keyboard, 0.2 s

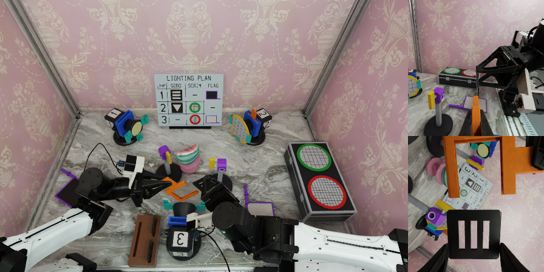R 30 612 324, -35 29 89, -52 -85 7, 59. L -96 607 330, 99 -9 9, 8 -12 -99, 8. Camera 879, 1 77 63, 100 -1 0

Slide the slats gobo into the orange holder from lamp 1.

R> x42 L> r1 x8
